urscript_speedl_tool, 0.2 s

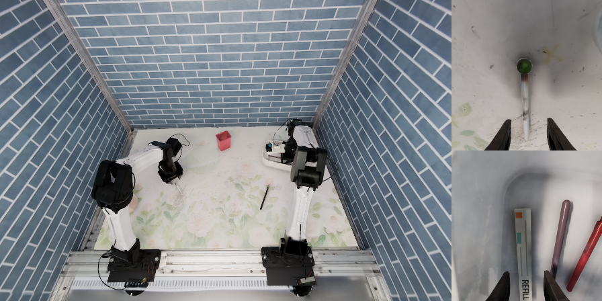R 280 845 589, -13 99 1, 17 1 98, 34. L -283 844 480, 0 100 -1, 81 0 58, 41. Camera 882, -2 79 62, 100 3 0

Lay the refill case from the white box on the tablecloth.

speedl(in_tool([0.000, 0.000, 0.022, -0.01, 0.00, -0.01]), a=5) # right
rq_move(164) # right
speedl(in_tool([-0.010, -0.018, 0.012, 0.01, -0.01, -0.05]), a=5) # left
rq_move(145) # left
